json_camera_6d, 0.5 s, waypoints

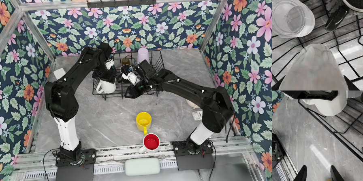R -40 20 822, -65 36 67, 58 -34 74, 37. L -167 -59 896, 7 40 91, 95 26 -19, 78. Camera 885, -2 -53 -85
{"right": {"position": [-0.040, 0.020, 0.822], "rotation": [-0.497, -0.868, -0.016, 0.577, -0.345, 0.741], "gripper": 0.037}, "left": {"position": [-0.167, -0.059, 0.896], "rotation": [0.316, -0.878, 0.359, 0.946, 0.264, -0.188], "gripper": 0.078}}

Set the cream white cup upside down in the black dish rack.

{"right": {"position": [0.032, 0.094, 0.832], "rotation": [-0.969, -0.247, -0.013, 0.200, -0.811, 0.549], "gripper": 0.036}, "left": {"position": [-0.165, -0.057, 0.904], "rotation": [0.314, -0.895, 0.318, 0.946, 0.266, -0.185], "gripper": 0.036}}
